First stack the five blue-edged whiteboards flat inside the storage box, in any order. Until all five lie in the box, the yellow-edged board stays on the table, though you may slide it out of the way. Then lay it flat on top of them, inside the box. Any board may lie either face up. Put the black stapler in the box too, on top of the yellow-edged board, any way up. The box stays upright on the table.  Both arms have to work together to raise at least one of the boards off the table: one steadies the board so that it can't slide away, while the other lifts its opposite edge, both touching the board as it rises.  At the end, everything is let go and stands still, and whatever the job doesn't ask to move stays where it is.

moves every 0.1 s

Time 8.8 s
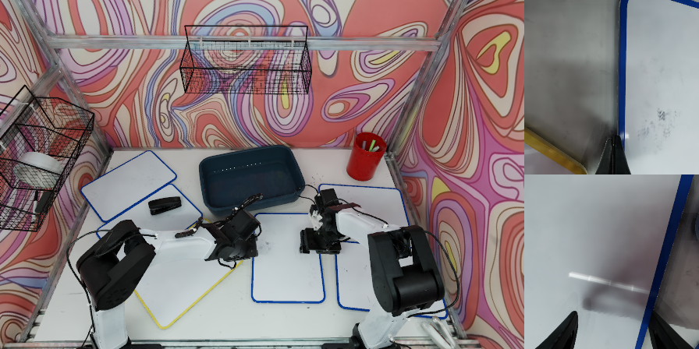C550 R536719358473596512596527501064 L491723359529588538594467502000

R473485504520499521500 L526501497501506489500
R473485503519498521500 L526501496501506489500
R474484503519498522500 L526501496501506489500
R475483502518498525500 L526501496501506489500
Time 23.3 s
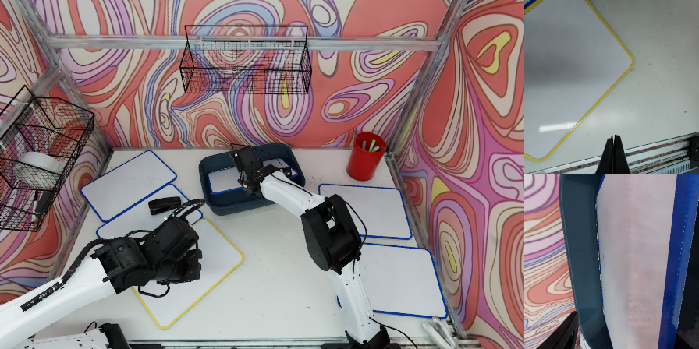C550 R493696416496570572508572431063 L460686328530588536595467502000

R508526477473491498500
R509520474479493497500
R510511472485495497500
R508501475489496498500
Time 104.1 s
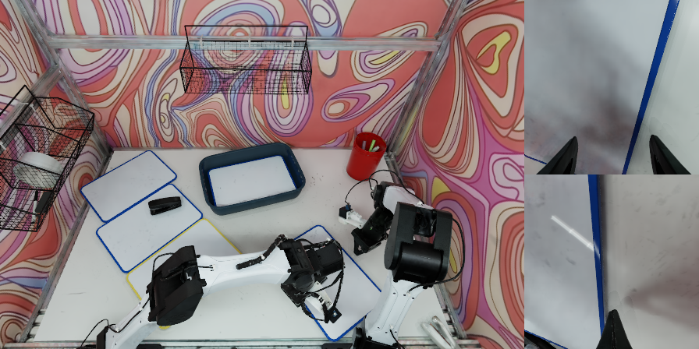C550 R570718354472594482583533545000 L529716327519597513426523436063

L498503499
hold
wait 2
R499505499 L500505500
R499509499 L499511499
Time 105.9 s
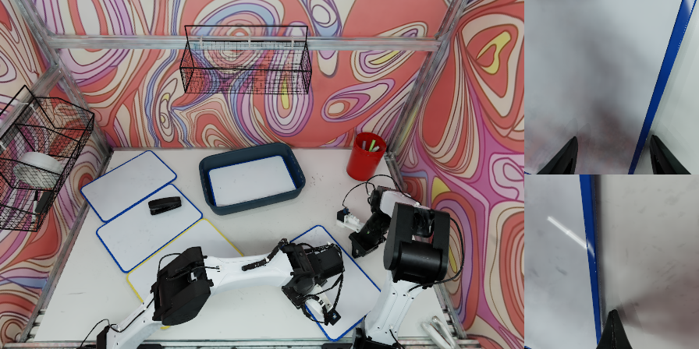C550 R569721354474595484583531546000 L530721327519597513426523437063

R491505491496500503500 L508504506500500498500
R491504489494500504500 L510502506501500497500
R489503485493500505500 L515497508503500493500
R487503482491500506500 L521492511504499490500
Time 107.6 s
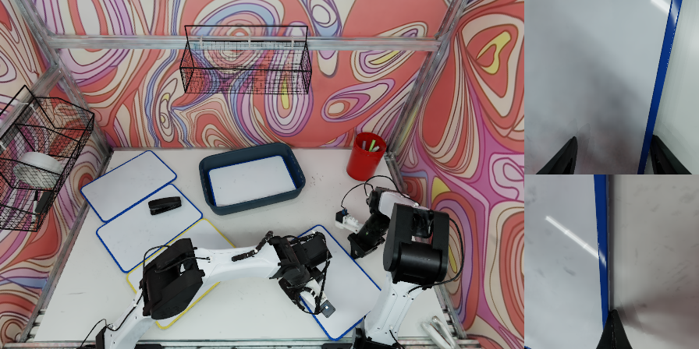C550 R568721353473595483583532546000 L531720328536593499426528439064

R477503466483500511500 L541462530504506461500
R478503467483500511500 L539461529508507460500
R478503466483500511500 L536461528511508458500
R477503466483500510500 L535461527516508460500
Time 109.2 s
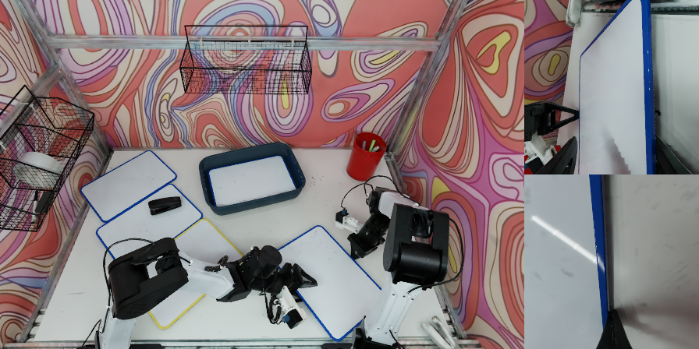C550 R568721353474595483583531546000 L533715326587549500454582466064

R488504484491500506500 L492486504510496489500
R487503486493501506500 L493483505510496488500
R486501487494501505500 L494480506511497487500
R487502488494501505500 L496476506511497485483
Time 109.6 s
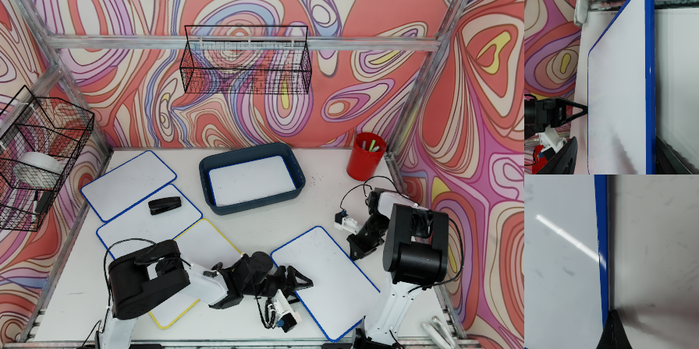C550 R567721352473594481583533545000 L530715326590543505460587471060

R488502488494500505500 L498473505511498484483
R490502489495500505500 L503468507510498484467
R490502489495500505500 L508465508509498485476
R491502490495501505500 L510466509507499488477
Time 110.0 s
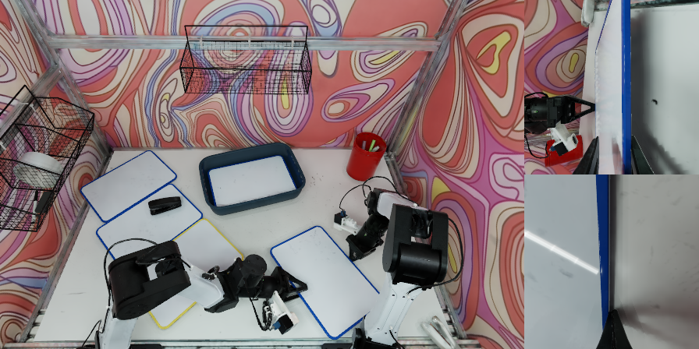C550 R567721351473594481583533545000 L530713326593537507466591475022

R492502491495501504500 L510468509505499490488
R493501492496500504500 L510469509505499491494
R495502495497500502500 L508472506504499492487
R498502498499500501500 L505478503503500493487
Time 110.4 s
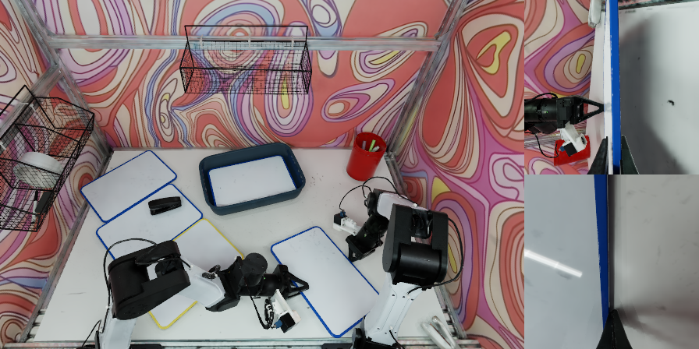C550 R566721351471594481583534544000 L532709327594533508470593479007

R498502499 L503483502501500495492
R498502499 L499495501499499499495
R498502499 L500494501499499499495
R498502499 L500494501499499499495
R498502499 L499495502
R498502499 L499494502
R498502499 L499494502
R498502499 L499495502
R498502499 L499495502
R498501499 L500494501
L501492501499500499495
R498496499 L500487501
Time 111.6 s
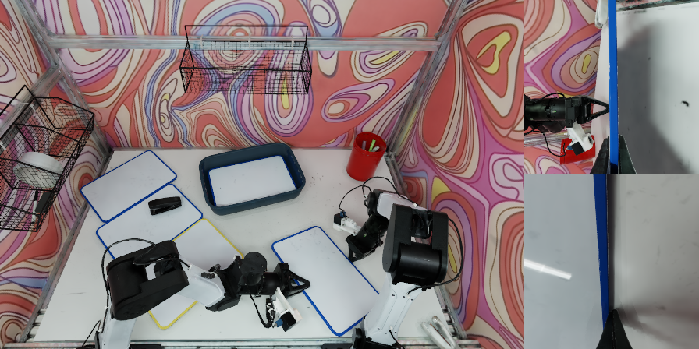C550 R566721351471594481583534544000 L532707327595531508471594480005

R498492499 L500480501
R500483501 L499470499
R501474503501500500500 L499460499
R514466513 L500447500
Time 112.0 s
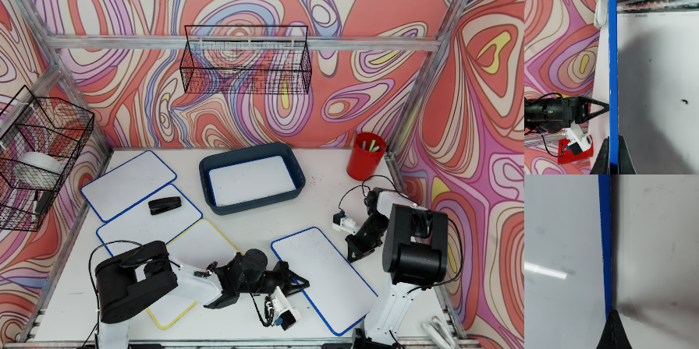C550 R565719350469592477582538543000 L531705327593536507467591477005

R528462523505500497500 L502436501501500496495
R542467519506506496500 L504441502503500493495
R550478505503512496500 L505450503504500491495
R546489493500513497500 L505464503504500491495
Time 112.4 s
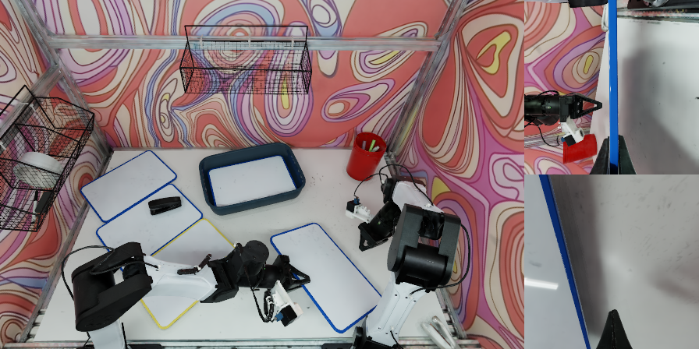C550 R574710354467593484585537537000 L530697326592539507464590475005

R546490491500513496500 L504473503503500493495
R548488492502513495500 L504473503503500493495
R546488494503512495500 L505471503504500492495
R535489498503508495500 L507454507504499492495
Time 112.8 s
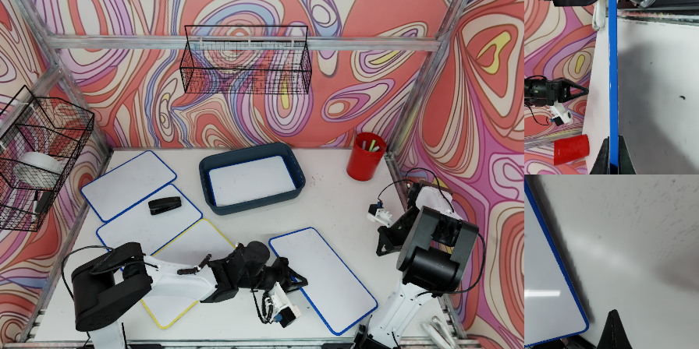C550 R585709350464592487590538522000 L529700326590543506459587473005

R522491502503503494500 L510437512504497491495
R514492504503499494500 L511425514504497491495
R513493504503499494500 L509430513505497489495
R513493505503499494500 L504432511504497489495
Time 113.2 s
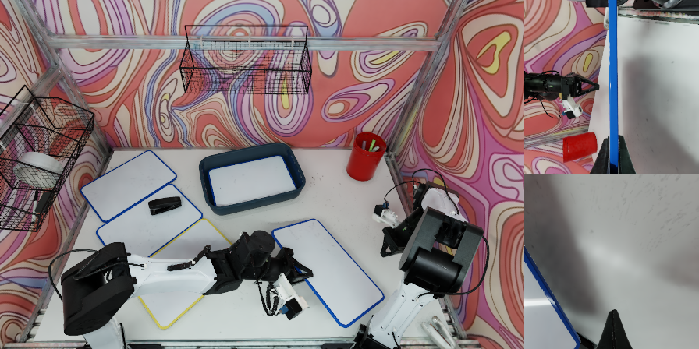C550 R587709349463592488590538520000 L531689328590543507460588473005

R513493505503499494500 L500435512504496491495
R512493504503499495500 L499429514503495491495
R509495502502499496500 L501429513504495489495
R506496501501499497500 L499428517505493488495
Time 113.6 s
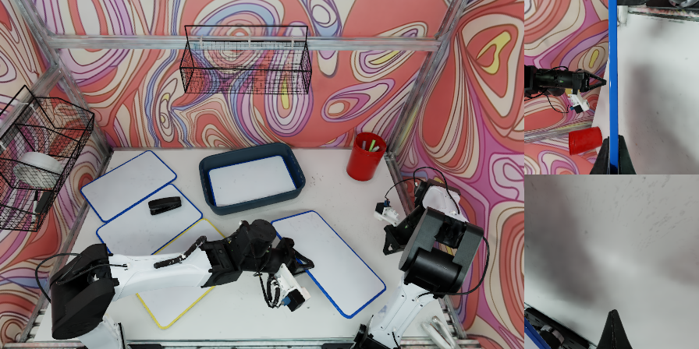C550 R589708350467594489591535522000 L531680330589545510460587471005

R503497501 L496432520505492489495
R502497501 L494433525504490489495
R501498500 L493430527505488489495
L493434536505485488495
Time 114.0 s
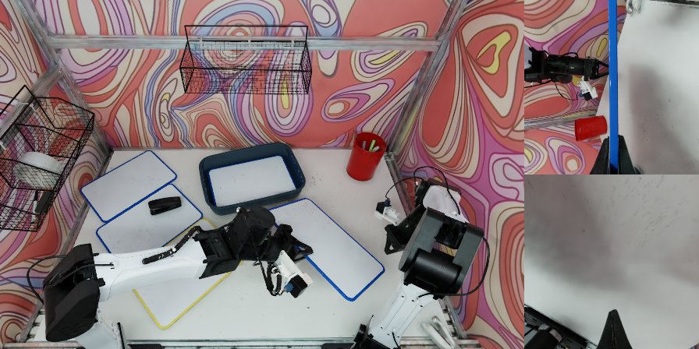C550 R589707351468594489592533522000 L529671336587545518461587468005

L493439543506482488495
L493446546506481487495
L492457550505480488495
L493466551505479489495
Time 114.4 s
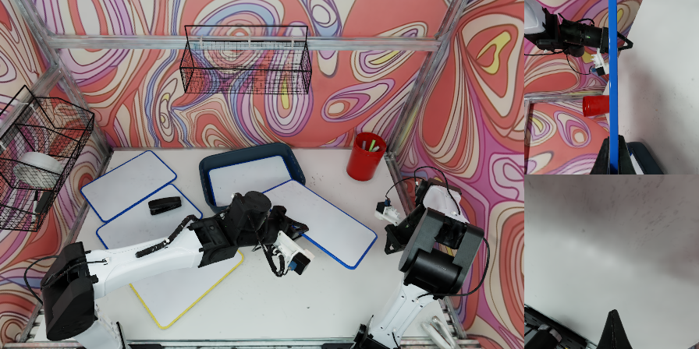C550 R589707351468594489592533522000 L526665348584543533469588464005

L495472550504480490495
L493477551504480491495
L491477552504479491495
L491474550505480490495
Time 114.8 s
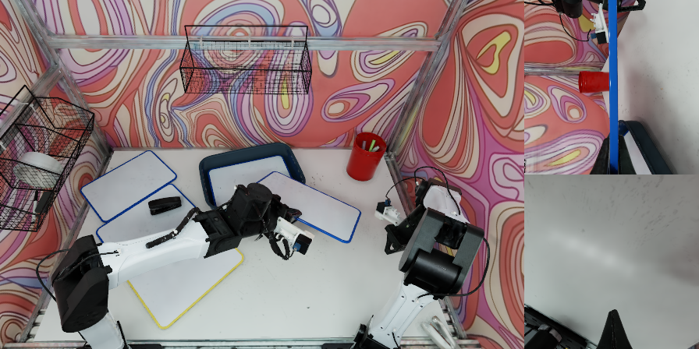C550 R589707351468594489592533522000 L523668361575546548474587457005

L489473550506479490495
L487473551506479490495
L487473549507480490495
L484473550507479490495
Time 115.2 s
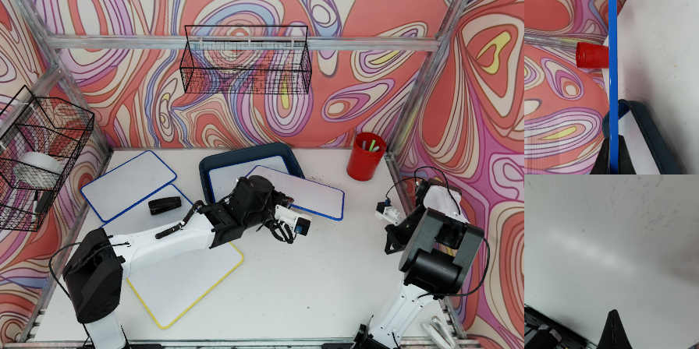C550 R589707351468594489592533522000 L518671373564547560481586453005

L482474550507478490495
L483473547508479490495
L480474548508479490495
L478475548508478490495
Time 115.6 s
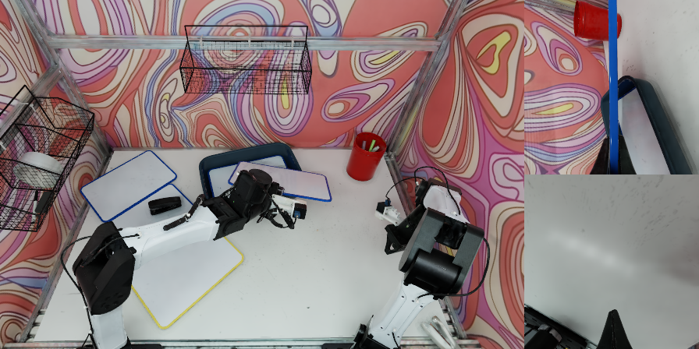C550 R589707351468594489592533522000 L512674385552548571489586451005

L478474546509479490495
L476474546509478490495
L476474543510479490495
L477473541510480490495
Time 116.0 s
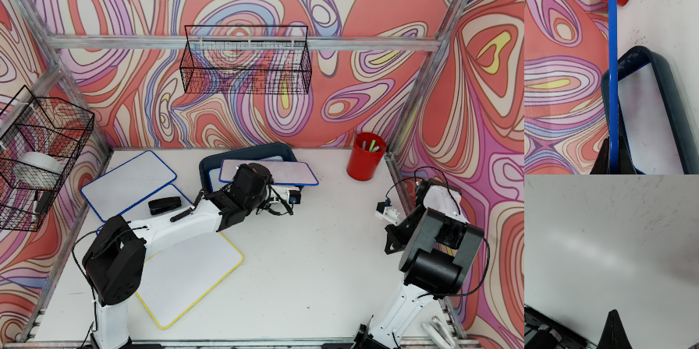C550 R589707351468594489592533522000 L504677395537548580497586450005

L482472533510484490495
L486471529510487490495
L488470526511489490495
L490469525511490490495
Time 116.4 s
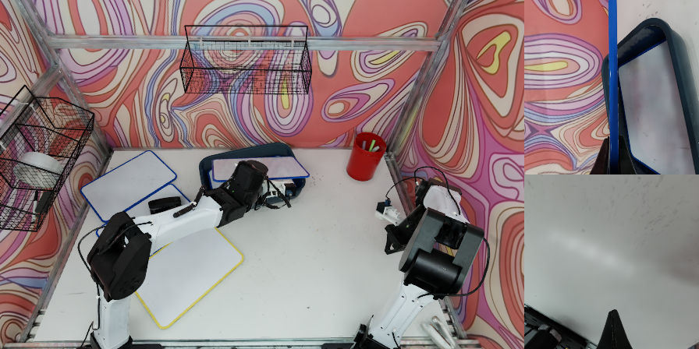C550 R589707351468594489592533522000 L499679401528548583501587450005

L491469524511490490495
L493468523511491490495
L494467522511492490495
L494467521511492490495
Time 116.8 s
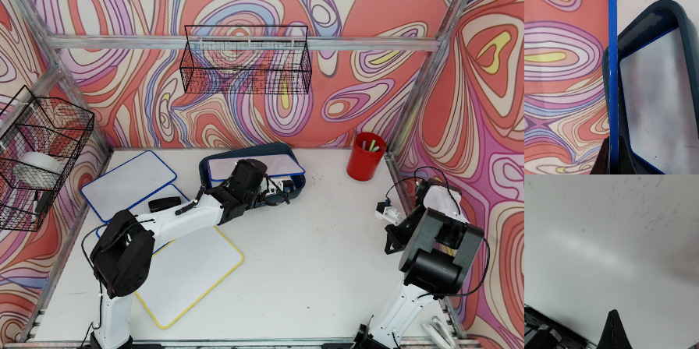C550 R589707351468594489592533522000 L497680403524547585503587451005

L493468521511492490495
L493468520511492490495
L496468518511493490495
L498467516511495490495
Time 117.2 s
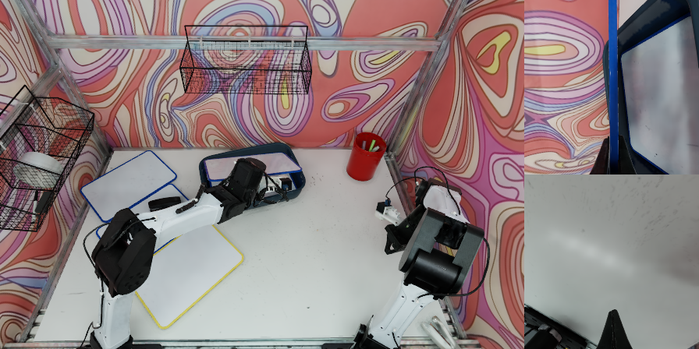C550 R589707351468594489592533522000 L495681405521547586505587451005

L500466515511496490495
L500465515511496490495
L500465515511496490495
L500465515511496490495
L500468513510496491495
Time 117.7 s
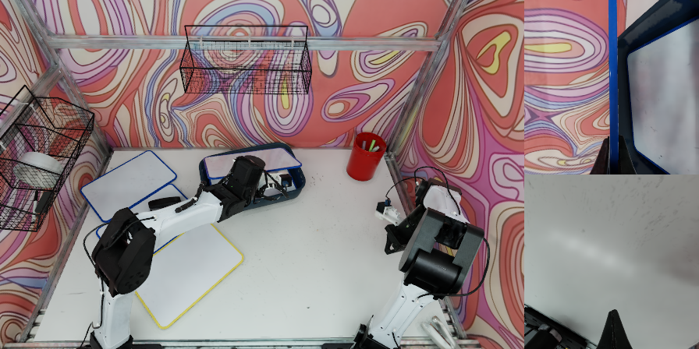C550 R589707351468594489592533522000 L494677407520544588508588454005

L501475509508497493495
L502483505506499495495
L502489502504500496495
L502493501502500498495
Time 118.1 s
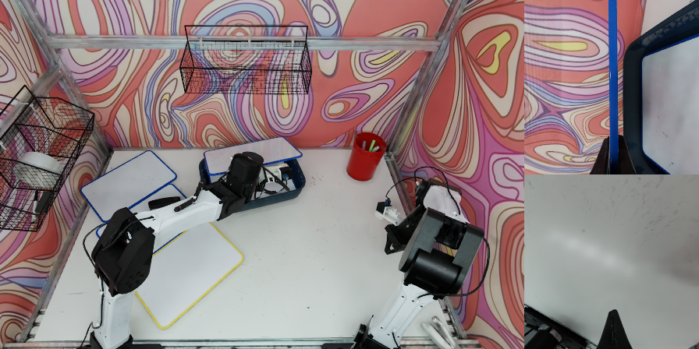C550 R589707351468594489592533522000 L495673409521538590514590459005

L501497500
hold
hold
L500515500
L500529502
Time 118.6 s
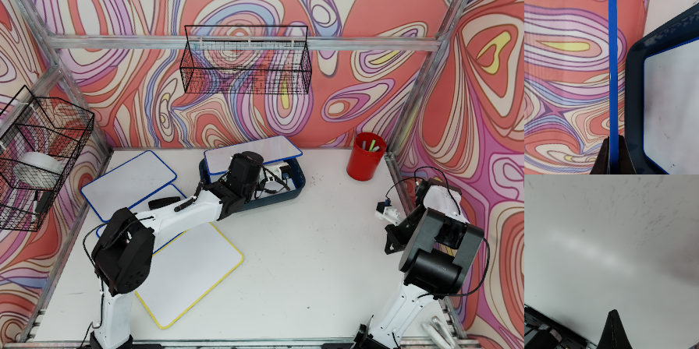C550 R589707351468594489592533522000 L495672409521537591515590460005

L500532502
L499547501
L499555501497500502495
L498549500
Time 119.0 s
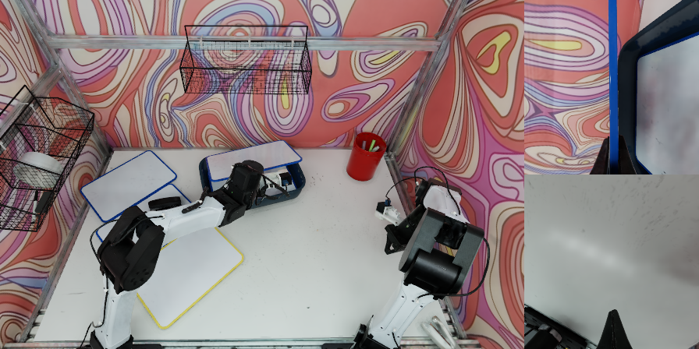C550 R589707351468594489592533522000 L495682410521536591515591461005

L499547501
L498542501
L498536502
L497535502
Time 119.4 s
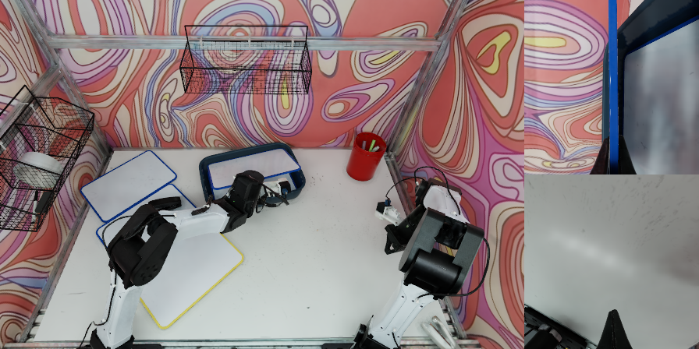C550 R589707351468594489592533522000 L495692411520536591516591461005

L497530503
L497525502
L498525500492501499516
L498527499485502498516
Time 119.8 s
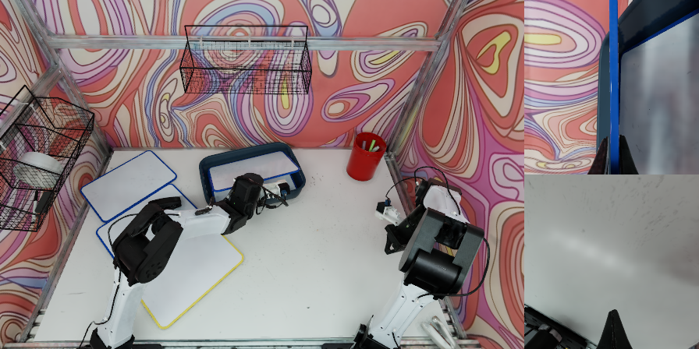C550 R589707351468594489592533522000 L495695412520536591518590460014

L498525500479502496529
L498523499474503496517
L497527495471503497525
L497532490468504498517
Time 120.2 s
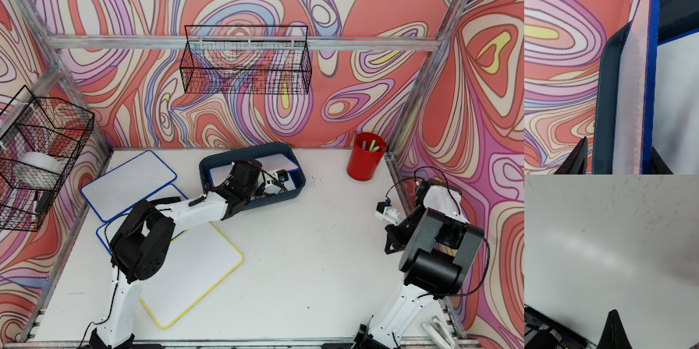C550 R589707351468594489592533522000 L494690417523545586526582450049

L498540486466505499518
L499547482465505499511
L499553478464505499506
L499554475463505499500
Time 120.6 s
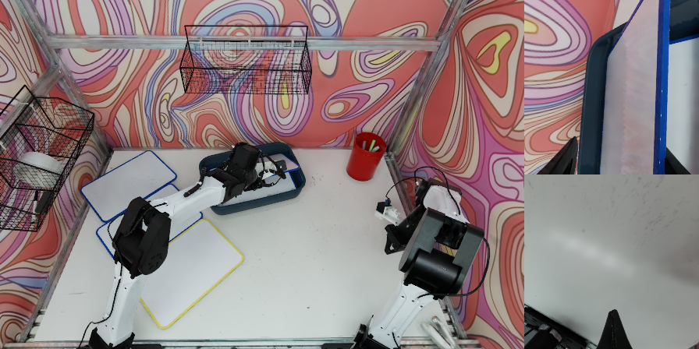C550 R589707351468594489592533522000 L495692417529560574529568433063

L499547472470504500500
L498538470477504502500
L498528469482503503500
L499518470486503503500
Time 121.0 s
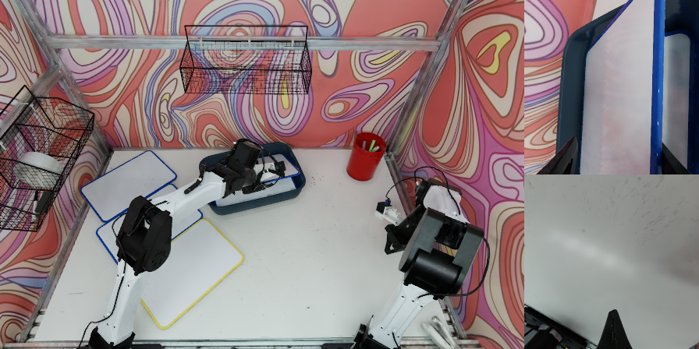C550 R589707351468594489592533522000 L495696414530570565530558424063

L500507471488503503500
L500497472490503503500
L500477475491503502500
L500457478493503501500
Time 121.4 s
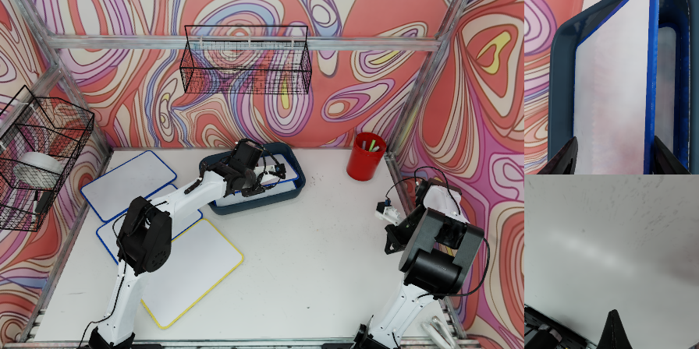C550 R589707351468594489592533522000 L495695412529573562528555421063

L500460481495502500500
L497478480494502501500
L495501478491502503500
L496515478489503505500
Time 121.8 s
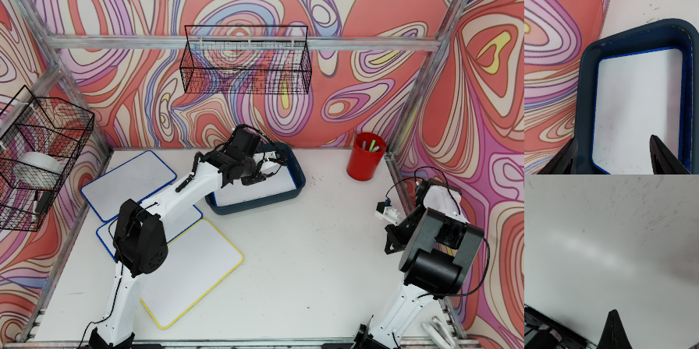C550 R589707351468594489592533522000 L496682412531569565531557424063

L496518480490503505500
L497516481491503504500
L499514483492503503500
L499512485493502503500
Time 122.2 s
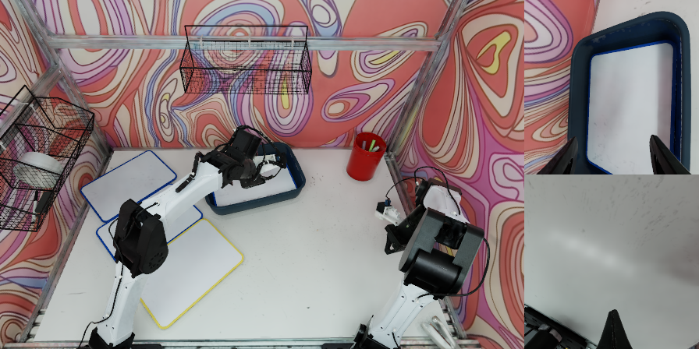C550 R589707351468594489592533522000 L495685409530573561528554421063

L498510489494501502500
L497506493496501502500
L497503497
hold
